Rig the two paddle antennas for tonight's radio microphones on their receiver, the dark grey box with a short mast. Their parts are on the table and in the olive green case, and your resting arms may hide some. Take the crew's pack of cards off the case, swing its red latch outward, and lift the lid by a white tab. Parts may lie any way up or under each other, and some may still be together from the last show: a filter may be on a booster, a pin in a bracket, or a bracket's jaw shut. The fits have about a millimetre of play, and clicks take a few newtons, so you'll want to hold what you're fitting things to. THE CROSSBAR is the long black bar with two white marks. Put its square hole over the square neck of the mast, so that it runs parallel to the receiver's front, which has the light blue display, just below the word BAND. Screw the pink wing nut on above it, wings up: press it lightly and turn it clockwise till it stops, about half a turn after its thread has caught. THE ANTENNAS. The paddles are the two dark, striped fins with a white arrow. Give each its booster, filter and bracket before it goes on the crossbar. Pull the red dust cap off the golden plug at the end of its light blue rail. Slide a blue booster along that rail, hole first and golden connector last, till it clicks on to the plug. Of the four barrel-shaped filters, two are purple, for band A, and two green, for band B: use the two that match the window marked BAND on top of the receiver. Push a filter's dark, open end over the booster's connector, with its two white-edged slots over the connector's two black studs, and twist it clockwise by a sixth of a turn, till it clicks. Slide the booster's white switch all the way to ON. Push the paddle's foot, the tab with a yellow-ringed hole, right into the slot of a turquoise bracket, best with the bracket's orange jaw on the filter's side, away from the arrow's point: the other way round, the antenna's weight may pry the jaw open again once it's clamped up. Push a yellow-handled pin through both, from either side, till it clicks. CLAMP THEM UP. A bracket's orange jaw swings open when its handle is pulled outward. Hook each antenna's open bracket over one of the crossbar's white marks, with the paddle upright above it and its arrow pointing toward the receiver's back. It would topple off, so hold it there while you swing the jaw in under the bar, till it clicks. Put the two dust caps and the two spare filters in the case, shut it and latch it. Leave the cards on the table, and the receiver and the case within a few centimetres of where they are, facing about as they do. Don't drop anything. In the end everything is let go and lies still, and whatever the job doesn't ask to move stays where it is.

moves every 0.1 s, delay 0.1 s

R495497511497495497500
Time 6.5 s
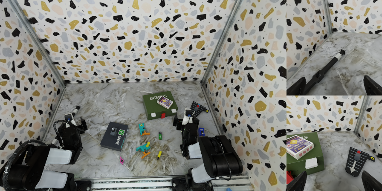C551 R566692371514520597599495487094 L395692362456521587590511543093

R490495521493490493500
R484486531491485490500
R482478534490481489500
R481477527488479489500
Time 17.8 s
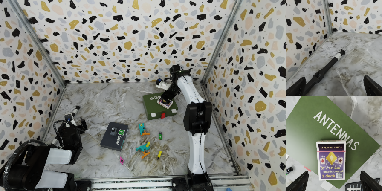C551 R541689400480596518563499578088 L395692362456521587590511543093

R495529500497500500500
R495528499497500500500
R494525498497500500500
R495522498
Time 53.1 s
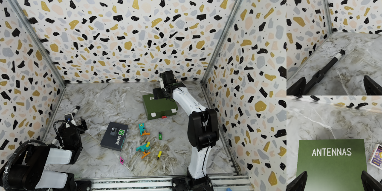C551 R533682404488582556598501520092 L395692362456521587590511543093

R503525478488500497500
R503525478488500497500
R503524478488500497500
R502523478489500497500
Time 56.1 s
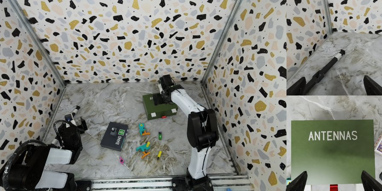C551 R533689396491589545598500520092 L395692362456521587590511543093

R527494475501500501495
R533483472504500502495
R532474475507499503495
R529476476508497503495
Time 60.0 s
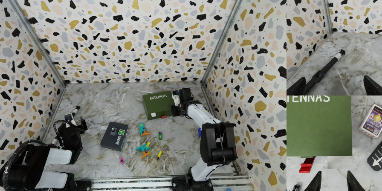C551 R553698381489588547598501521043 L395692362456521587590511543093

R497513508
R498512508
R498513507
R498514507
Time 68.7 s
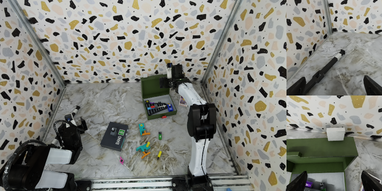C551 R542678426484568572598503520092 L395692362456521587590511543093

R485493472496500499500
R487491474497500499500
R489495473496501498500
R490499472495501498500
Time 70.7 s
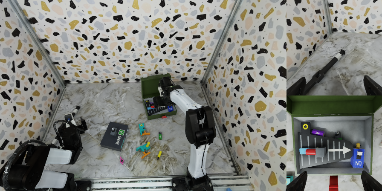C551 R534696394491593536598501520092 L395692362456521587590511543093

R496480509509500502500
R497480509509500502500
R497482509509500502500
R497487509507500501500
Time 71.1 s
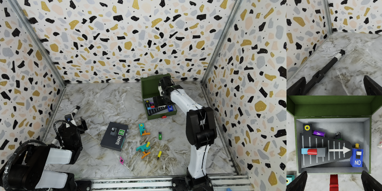C551 R534693394491592539598501521092 L395692362456521587590511543093

R498495507504500500500
R499501504
R500502502
R500503501
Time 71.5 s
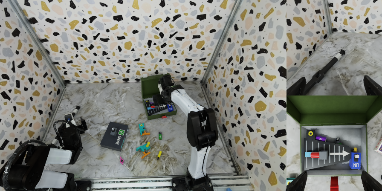C551 R533690396490589544598500521092 L395692362456521587590511543093

R500503500
R500503500
R500503500
R500503500
R500503500
R500503500
R500503500
R500503500
R500503500 L497505509493502501500
R500502500 L494510517486504503500
L491512523479507503500
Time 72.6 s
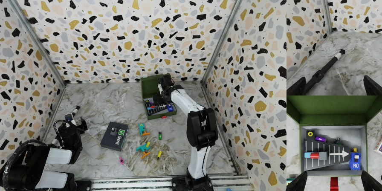C551 R533691396490589544598500521092 L395693363456523587590512542093

L490515523474509504500
L491519515470511502500
L492522509468513500500
L492520501467513498500
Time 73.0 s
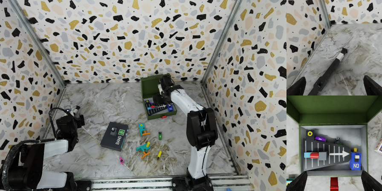C551 R533691396491590544598500521092 L389694371459539583591521535093

L493518497467513496500
L495514493467513495500
L495512490468513494500
L495513487467513493500
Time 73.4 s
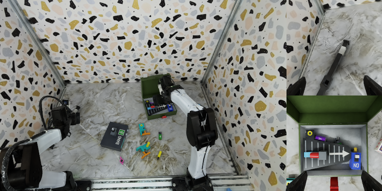C551 R533691396491590543598500521092 L384694374467560573594525521093

L495516484466513492500
L496516483465513491500
L497514483465513491500
L498513484466513492500
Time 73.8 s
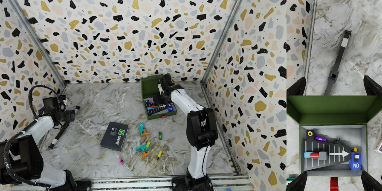C551 R533691396491590543598500521092 L379694374477579556597524507093

L498513483466512492500
L498515481466513492500
L497516480466513492500
L497519477467513491500
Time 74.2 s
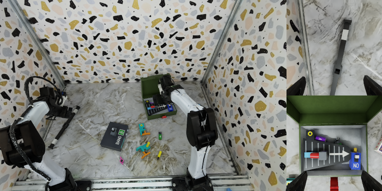C551 R533691396491590543598500521092 L375694376485593535598519492093

L498521475467513490500
L501522474473510490500
L505521475479508492500
L508518476484506493500
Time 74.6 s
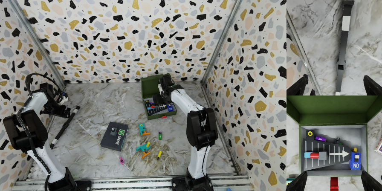C551 R533691396491590543598500521092 L371700375493599513597510480093

L507514482488505494500
L505512486491503495500
L504512488492503495500
L503512488492502495500
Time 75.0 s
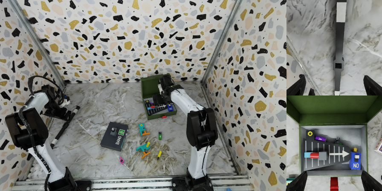C551 R533691396491590543598500521092 L372704372495600506597506476093

L503513488492502495500
L504511489493502496500
L505506490494502496500
L505504490494502496500
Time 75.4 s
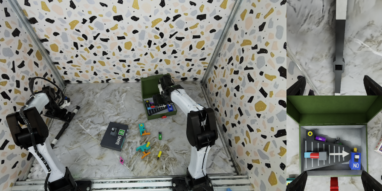C551 R533691396491590543598500521092 L372706372496600504597505475093

L505504490494501496500
L505504490494501496500
L505504490495501496500
L504503491495501497500
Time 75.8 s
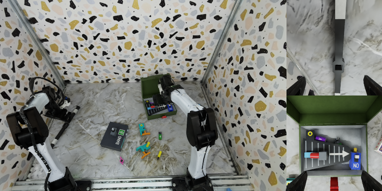C551 R533691396491590543598500521092 L372707371497600503597504474093

L503502493496501498500
L502501495497500498500
L501500498
hold
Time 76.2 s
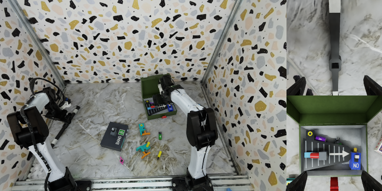C551 R533691396491590543598500521092 L373707369500600499596500473093

hold
hold
hold
L498508500501501501491
L497516500501501501491
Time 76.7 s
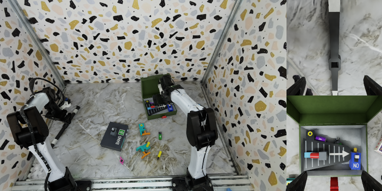C551 R533691396491590543598500521092 L373707369500600499596500473091

L497522499501501501482
L498525497500501501482
L499520498500501501482
L498517500501501501484
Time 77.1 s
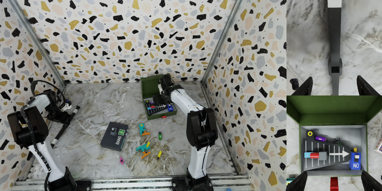C551 R533691396491590543598500521092 L373712369500600498596499473067

L498514501501501501489
L499514500
L500515498
L501515496
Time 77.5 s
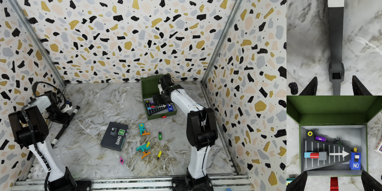C551 R533691396491590543598500521092 L372715369500600499596500472054

L501515495
L501514496
L500510497
L500508498
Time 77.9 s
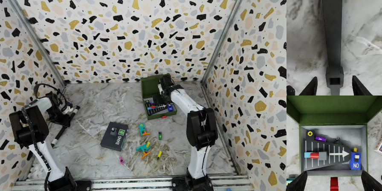C551 R533691396491590543598500521092 L373717368500600499596500472054

L500506498
L500506497
L500506497500500501491
L500506497500500500491
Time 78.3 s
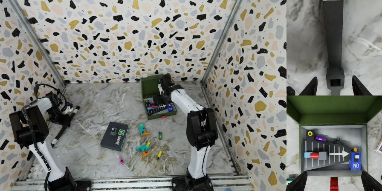C551 R533691396491590543598500521092 L373718368500600500596500472052

L500504497500500500482
L499501500500500501482
L499500500500500501482
L500500500500500501482
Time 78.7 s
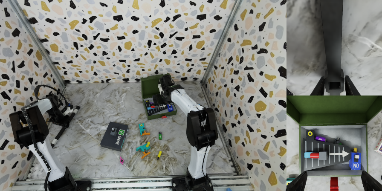C551 R533691396491590543598500521092 L373719367500600499596500472029

L500500500500500501483
L500500500500500501491
L500500500500500501491
L500500500500500500491
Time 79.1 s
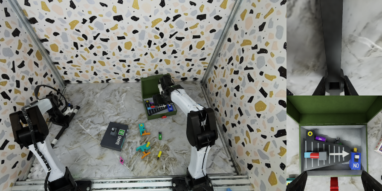C551 R533691396491590543598500521092 L373719368500600499596500472027

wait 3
L500489500
L500478499
L507462500
L515447501
L525443502
L536445502503499501490
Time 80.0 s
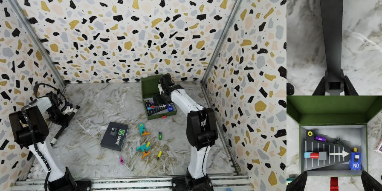C551 R533691396491590543598500521092 L374714367500600497596499471027

L541453498
L542462494500497500490
L541466492500496500490
L541468491501495500490
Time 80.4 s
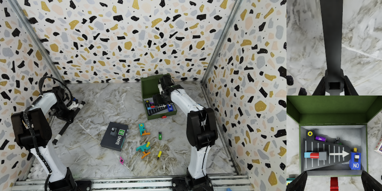C551 R533691396491590543598500521092 L387704368499600498595500469027

L542469489502495500490
L543472486501495499490
L543474484500495499490
L543475485500495499490
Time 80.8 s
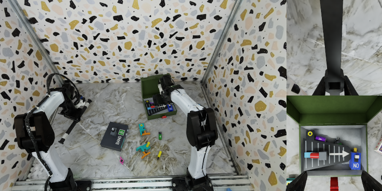C551 R533691396491590543598500521092 L400698366499600499595501469027

L543475485500495499490
L543475484500495499490
L543475484500495499490
L543474485501495499490
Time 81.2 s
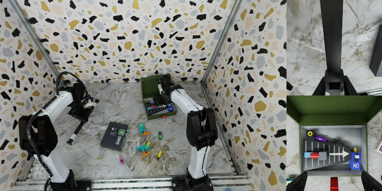C551 R533691396491590543598500521092 L415694363498600498595501469027

L542472487501495498490
L542470489502494498490
L542468490503494498490
L543469489502494498490
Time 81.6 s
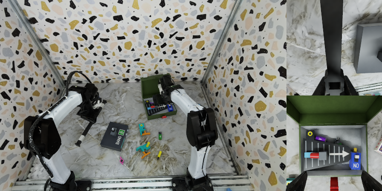C551 R533691396491590543598500521092 L428690359497600497595502469027

L543471486502495498490
L543473484501495498490
L542476483500494498490
L538482482499494498490
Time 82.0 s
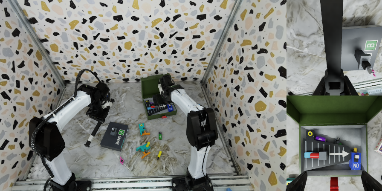C551 R533691396491590543598500521092 L443685356498600500595502469027

L533489483499494498490
L526496484498495499490
L522497487498495499490
L516497490498495499490
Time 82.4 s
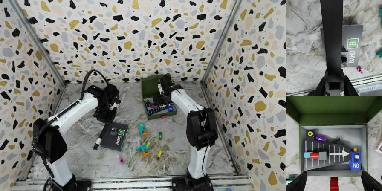C551 R533691396491590543598500521092 L453683352499600501595501470027

L510501494499496499490
L506503496499497499490
L505506497
L505507497
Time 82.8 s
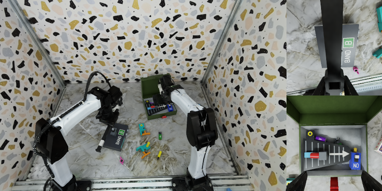C551 R533691396491590543598500521092 L456684350499600500596501472027

L506506498
L506506498
L505505499
L505502499
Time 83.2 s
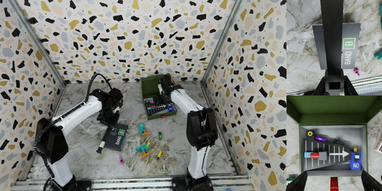C551 R533691396491590543598500521092 L456687349498600499596501472027

L505499499
L505497499
L504497498
L504497497
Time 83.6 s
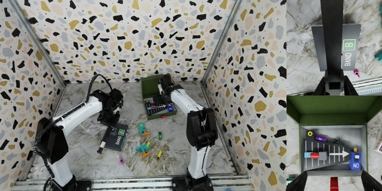C551 R533691396491590543598500521092 L456688350499600500596501473027

L503496497
L503496498
L501497499
L501497499
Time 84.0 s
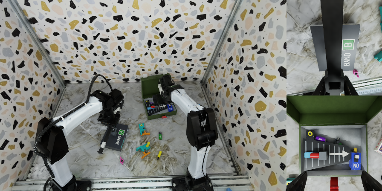C551 R533691396491590543598500521092 L457688349499600499596501473027

L500496499
L500497500
L500497500
L500497501
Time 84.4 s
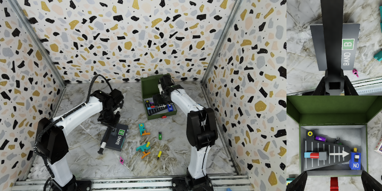C551 R533691396491590543598500521092 L457688349499600499596501474027

L500497501
L501497501
hold
hold
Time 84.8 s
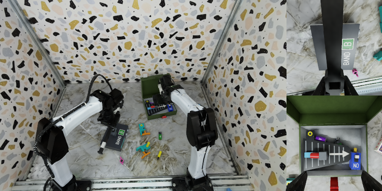C551 R533691396491590543598500521092 L457688349499600499596501474027

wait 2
L500502497
L500504494500500499490
L500506492
L499508493
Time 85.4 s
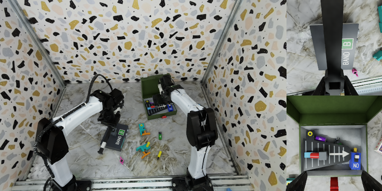C551 R533691396491590543598500521092 L457688348499600499596500473027

L500509497
L501510500
L501509500
L500506500
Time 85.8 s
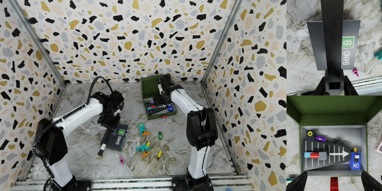C551 R533691396491590543598500521092 L457690347499600498596500473027

L500504500
L500503500
L500502499
L499502499
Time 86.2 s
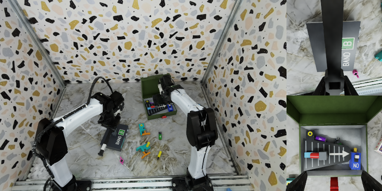C551 R533691396491590543598500521092 L457691347499600499596500473027

hold
hold
hold
hold
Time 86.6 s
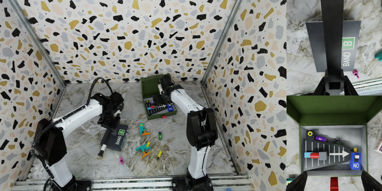C551 R533691396491590543598500521092 L457691347500600499596500473027

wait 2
L500501500
L500502501
L500504500
L500505500
L499505499
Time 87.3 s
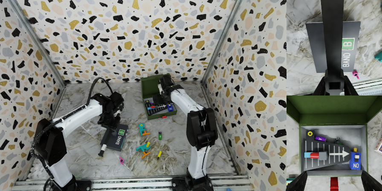C551 R533691396491590543598500521092 L457692347500600499596500474027

L500503499
L501501500
L502501501
L501501503
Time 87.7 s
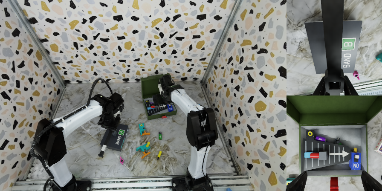C551 R533691396491590543598500521092 L457693347500600499596500474027

L500501504
L499501503
L499501502
L500502500
L501502499
L501504500
L500504501
L500506501
L500509501
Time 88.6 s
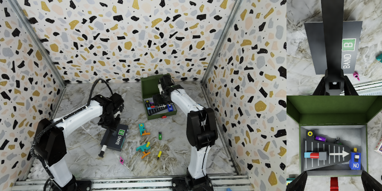C551 R533691396491590543598500521092 L457693347500600500597500474027

L500508501
L500505501
L500503501
L500503500
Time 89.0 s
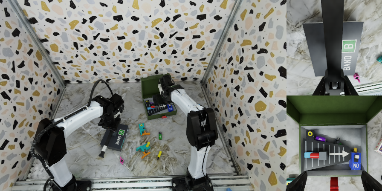C551 R533691396491590543598500521092 L457695347501600500597499474027

L500503500
L500503500
L499503500
L500503500
L500503500
L500502500
L499502500
L500502500
L500502500
L500502500
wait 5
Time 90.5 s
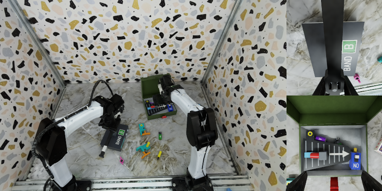C551 R533691396491590543598500521092 L457695347500600499597500474027

hold
L500501500
L500502500
L500504500
L500505500
L500506500
L500506500
L500506500
L500506500499499500490
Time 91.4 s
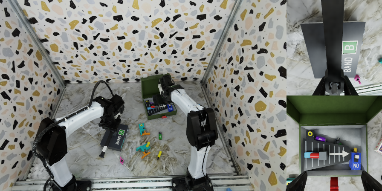C551 R533691396491590543598500521092 L457697347500600499597500474027

L500505500
L500503499
hold
hold
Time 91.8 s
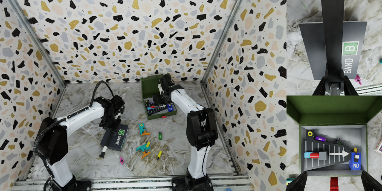C551 R533691396491590543598500521092 L457698347500600499597500474027

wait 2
L500501499500500500514
L500501499500500500514
L500501500500500500511
L500499501
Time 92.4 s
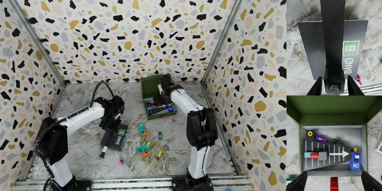C551 R533691396491590543598500521092 L457699347500600498597500474039

L500498502
L500498501
L500498501
hold
L500498501
L500498501
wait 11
L500488499
L500476499
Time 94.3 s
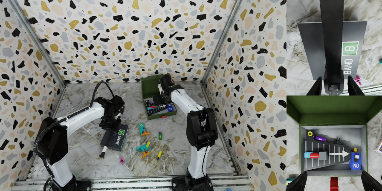C551 R533691396491590543598500521092 L457698347500600498597499474039

L500464497501505500508
L499458493500509500508
L498465485499517502500
L500473480499524502500
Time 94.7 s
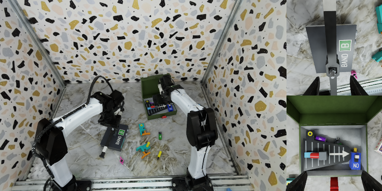C551 R533691396491590543598500521092 L459688349502600501596499471047

L500483477499529503500
L500488479499531503500
L500490482501531503500
L500491484502532503500
